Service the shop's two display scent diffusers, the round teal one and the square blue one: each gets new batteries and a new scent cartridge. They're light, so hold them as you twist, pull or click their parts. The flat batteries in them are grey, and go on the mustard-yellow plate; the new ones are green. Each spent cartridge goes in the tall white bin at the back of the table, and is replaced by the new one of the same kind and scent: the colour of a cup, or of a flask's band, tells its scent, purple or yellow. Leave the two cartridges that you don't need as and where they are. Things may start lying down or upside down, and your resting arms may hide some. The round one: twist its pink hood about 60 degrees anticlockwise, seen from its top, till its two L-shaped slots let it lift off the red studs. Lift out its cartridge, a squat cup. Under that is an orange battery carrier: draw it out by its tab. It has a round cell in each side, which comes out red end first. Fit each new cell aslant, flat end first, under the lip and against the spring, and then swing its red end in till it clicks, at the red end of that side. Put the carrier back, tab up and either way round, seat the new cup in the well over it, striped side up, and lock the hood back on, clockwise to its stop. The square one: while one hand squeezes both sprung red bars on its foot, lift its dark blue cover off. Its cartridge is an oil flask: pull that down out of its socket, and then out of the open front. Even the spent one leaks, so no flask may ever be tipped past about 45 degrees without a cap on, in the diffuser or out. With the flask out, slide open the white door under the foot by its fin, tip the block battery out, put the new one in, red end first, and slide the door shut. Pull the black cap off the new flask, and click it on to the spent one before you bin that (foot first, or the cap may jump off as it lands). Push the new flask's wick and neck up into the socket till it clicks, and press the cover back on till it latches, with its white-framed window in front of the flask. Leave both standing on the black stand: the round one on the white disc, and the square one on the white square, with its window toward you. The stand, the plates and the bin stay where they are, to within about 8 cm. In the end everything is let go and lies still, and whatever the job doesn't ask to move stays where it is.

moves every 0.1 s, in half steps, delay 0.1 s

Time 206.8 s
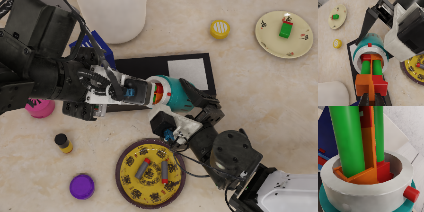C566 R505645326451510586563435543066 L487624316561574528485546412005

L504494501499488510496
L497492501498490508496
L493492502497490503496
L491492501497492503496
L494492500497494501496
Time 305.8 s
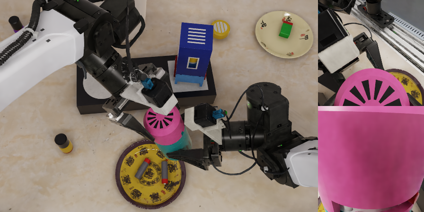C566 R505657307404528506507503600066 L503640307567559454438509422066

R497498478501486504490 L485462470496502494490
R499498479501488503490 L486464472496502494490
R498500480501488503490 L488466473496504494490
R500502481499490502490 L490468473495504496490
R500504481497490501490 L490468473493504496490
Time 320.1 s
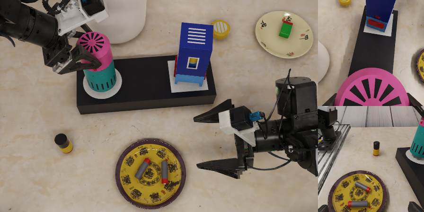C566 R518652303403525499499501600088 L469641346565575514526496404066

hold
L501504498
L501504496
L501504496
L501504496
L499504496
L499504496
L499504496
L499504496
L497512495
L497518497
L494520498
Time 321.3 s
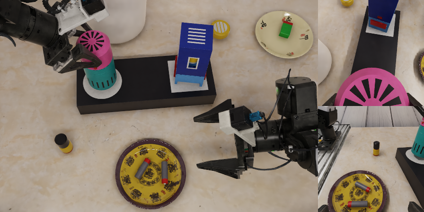C566 R518652303403525499499501600088 L469642347565575515527497404066

L496514501
L497512503
L499512504
L499514504
L499510504
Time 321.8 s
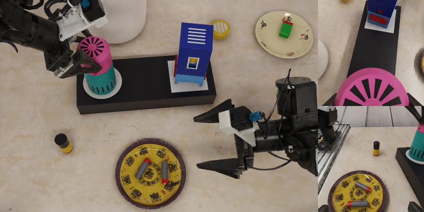C566 R518652303403525499499501600088 L468645346565575515527496404066

L497510501
L497508501
L497510501
L497508501
L497510501
L497508501
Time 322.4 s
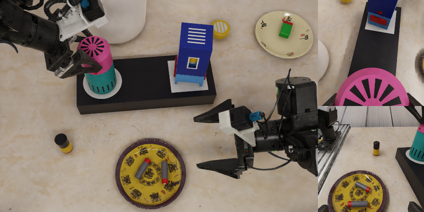C566 R518652303403525499499501600088 L469645346565574516527496404066

L497508501
L497508501
L497508501
L497508501
L497508501
L497508501
L497508501
L497508501499500502521
L497508501499500502521
L497506501499500504518
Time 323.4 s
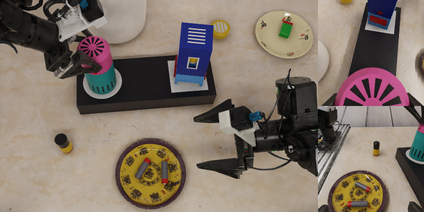C566 R518652303403525499499501600088 L469645346566574516527497404067

L497506495493498502500
L498504493491498501500
L499504491491498501500
L479482487491498501500
L461456485
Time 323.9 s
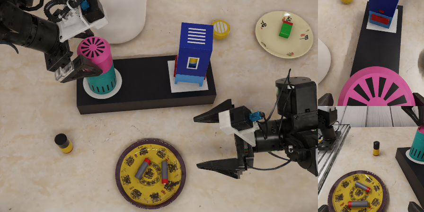C566 R518652303403525499499501600088 L468646347565574516526498404085

L444434484
L442420479
L464438474
L488452471501508496500
L507466473502508494500
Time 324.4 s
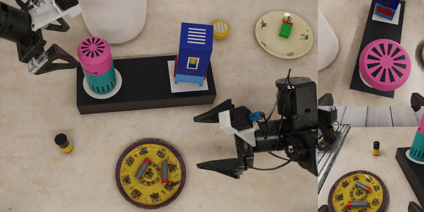C566 R518652303403525499499501600088 L458639347562576517530496405085

L511466480504506493500
L513464485506506494500
L513464487507506492500
L509468490506504494500
L508476496506502496500
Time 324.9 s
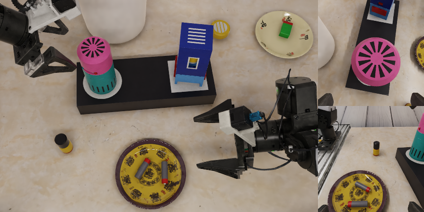C566 R518652303403525499499501600088 L457637345564576514528495404085

L504488499
hold
hold
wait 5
L489522482502500494491
L479542462504500489491
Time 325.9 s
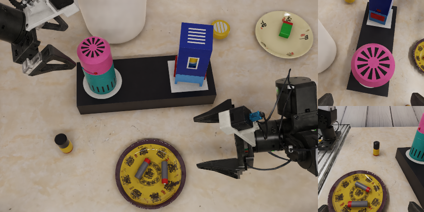C566 R518652303403525499499501600088 L458635344565574516527497404083

L474554445503500484495
L467552447508500482491
L469548454515500480491
L473548455515502480495
L473548453516502478491
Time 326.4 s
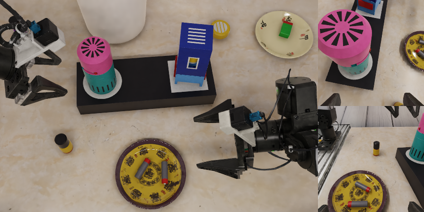C566 R518652303403525499499501600088 L453645333570569515528493404069

L473548453518504478491
L474548451516504478495
L474550450515504480492
L475548448515504480492
L476546446515504480500
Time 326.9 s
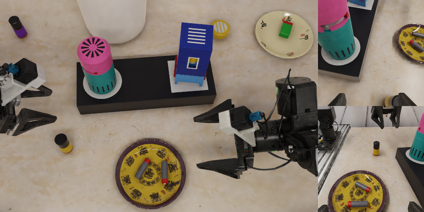C566 R518652303403525499499501600088 L446657322579558519528494404055

L486530460514504484500
L490526465511504485500
L492526466509506486500
L491532463504504487500
L493534464500502487500
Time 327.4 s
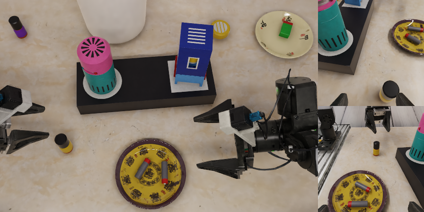C566 R518652303403525499499501600088 L443661316583551523527500404053

L497528463497502489500
L499524466495502490500
L500522468493502489500
L500522466491500489500
L501522465489500488500
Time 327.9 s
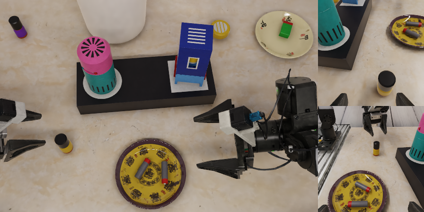C566 R518652303403525499499501600088 L440665313585547525526504403053

L501520465489500488500
L504516470489500488500
L507512471489500490500
L509510473489500490500
L510508476488498492500
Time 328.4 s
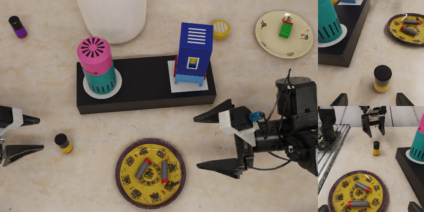C566 R518652303403525499499501600088 L439667312585546525525505403053

L510508476486498491500
L507508477486498491500
L506506483490498492500
L504504489491498495500
L502502492
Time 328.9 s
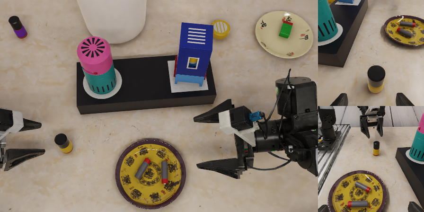C566 R518652303403525499499501600088 L440668309586544523526501403053

hold
hold
hold
hold
L511510504
L524518504
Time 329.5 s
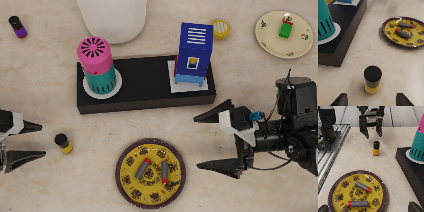C566 R518652303403525499499501600088 L440668308587544523526498403053

L522518505
L525514513
L520510521508500502500
L525510519508500502500
L517504518509498503500
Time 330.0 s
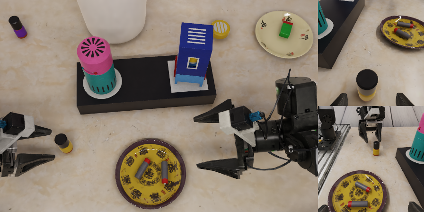C566 R518652303403525499499501600088 L445672307587544521526495404053

L513502519510498501500
L511498523512498502500
L516498522512500502500
L519498519509500503500
L517498518509500503500
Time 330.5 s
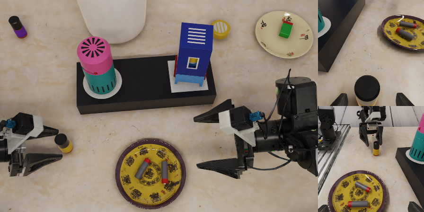C566 R518652303403525499499501600088 L448674308587544522527494404053

L513496519511500504500
L506494519511500504500
L503492518511500504500
L501492515511500504500
L503492511511502504500
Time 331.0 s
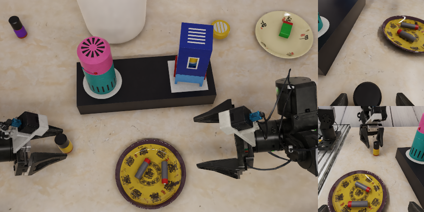C566 R518652303403525499499501600088 L449675309587544522527493404053

L503492511511502504500
L501494509509502503500
L500496506506500502500
hold
hold
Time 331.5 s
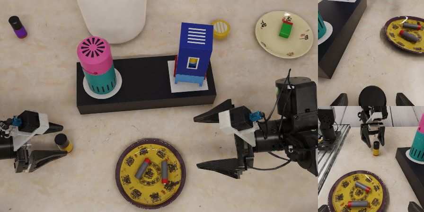C566 R518652303403525499499501600088 L450674310587543524527498404053

hold
hold
hold
L501502498500500500460
L501502498500500500460
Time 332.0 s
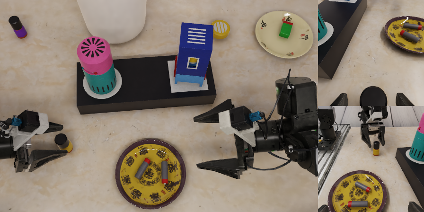C566 R518652303403525499499501600088 L450674311587543524527499404043

L500500500500500500467
L500500500499500502476
L500500500499500502476
L500500500500500500476
hold
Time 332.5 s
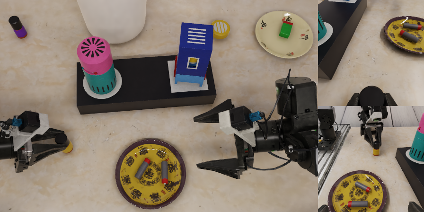C566 R518652303403525499499501600088 L450674310587543524527499404025

hold
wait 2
R470506501500500494486 L498482499
R441510502499500489486 L498462499
R419514503501500485492 L499446502
R412514511501504484485 L521444499500506500490
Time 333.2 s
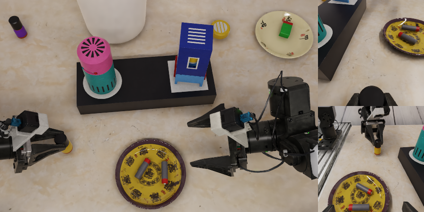C566 R513653302404528497497502600075 L450671310587543524527499404025

R413514522504510482485 L545448492498512499490
R410506529508512484492 L562456485494516498490
R408498535509512484495 L570460485495516496490
R408496537511512487495 L571464490497516497490
R412498532508512488500 L571466494499514497490
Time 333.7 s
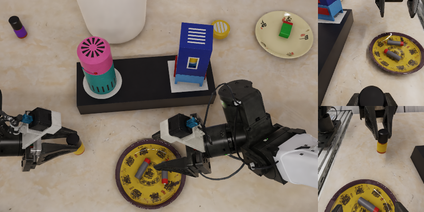C566 R496658300409540494496504600057 L460662306589543513516498401025

R434498527507512492500 L550474502501508498490
R460494525508510496500 L542476507503504497490
R479490525508508501500 L537478510505504497490
R482486522508506502500 L540476507505506497490
R484484518508504502500 L535478507505506497490
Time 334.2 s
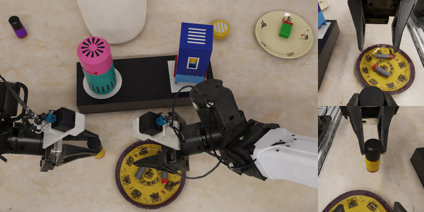C566 R488660302412547498499504600055 L471659303591542504506495400025

R482484515507502504500 L528476511507504498490
R483484513507502504500 L524476516509502497490
R486486510507500504500 L522476518511502497490
R490490505 L521474520511502497490
R495494503 L521474520511502497490
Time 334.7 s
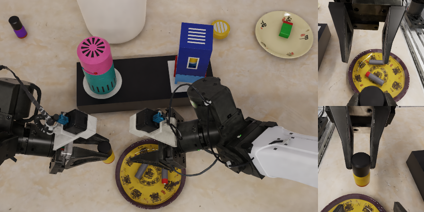C566 R487659304411546500501502600055 L475658300591542499502493400025

R497498501 L523472520513502498490
L518476521514500496490
L512478521511500497490
L508478521512498496490
L506480521511498497490
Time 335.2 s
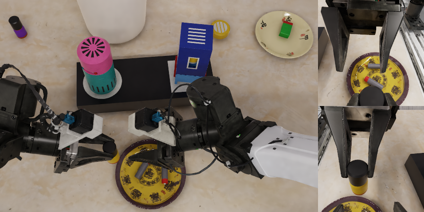C566 R486659304411545500501500600055 L478657300591542498501493400025

L506480521511500497490
L506480519511500497490
L505482516511500497490
L503490511509500499490
L503496505
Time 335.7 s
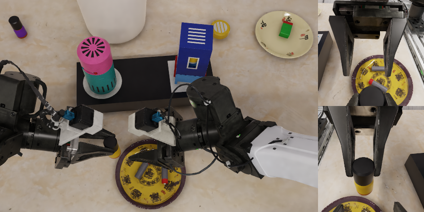C566 R486659304411545500501500600055 L478655302591541500501496400025

L501496503
hold
hold
hold
hold
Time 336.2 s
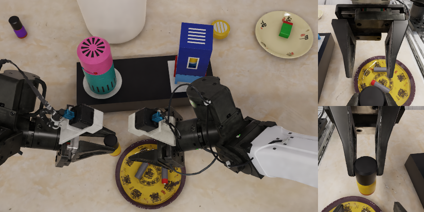C566 R486659304411545500501500600055 L479655303591541501501498400025

hold
R486508498499500497500
R472516497
R461520498497500497500
R461512504
R465502510
R477494513504506501500
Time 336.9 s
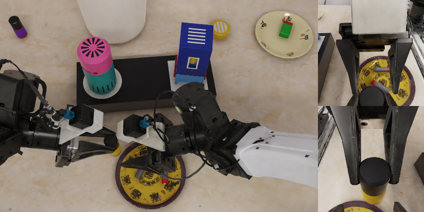C566 R482663302412548497499503600055 L479655303591541500501498400025

R480496510504504501500
R480496510
R478500510
R479502508
R479500508
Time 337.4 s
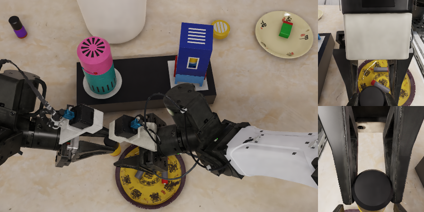C566 R478664303412548498499502600055 L479655303591541500501498400025

R480498508
R484494510
R489492509
R493490508
R494492506
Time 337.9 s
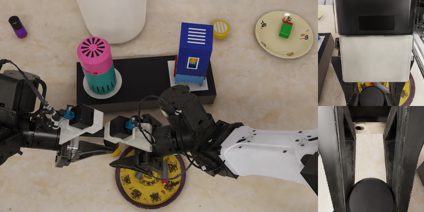C566 R476665303412548498499502600055 L479655303591541500501498400025

R494492506
R494492504
R497494503
R499498502
hold
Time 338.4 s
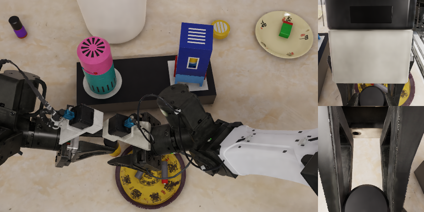C566 R476664303412548500500501600055 L479655303591541500501498400025

hold
R500500500500500500460
R500500500500500500460
R500500500500500500464
R500500500500500500474
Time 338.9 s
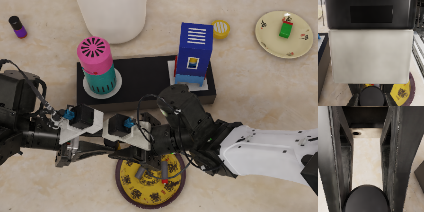C566 R476664303412548500500501600028 L479655303591541500501498400025

R500500500500500500474
R500500500500500500474
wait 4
R500506500 L500494500
R500512500 L500488500
R500518500 L500484500
R503524499 L500478500
R505528497 L501474498
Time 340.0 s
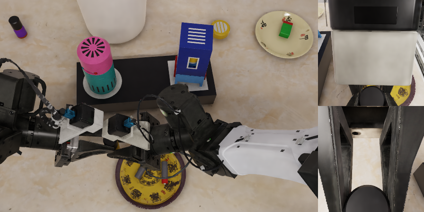C566 R475664304411546500500500600027 L478655303590543501503498400025

R507528498 L503474497500504494490
R509528497496502494490 L505476497502504492490
R512528496496504494490 L505476497503506491490
R512528496496504492490 L507476498503506491490
R512528496494504492490 L508476496503506491490
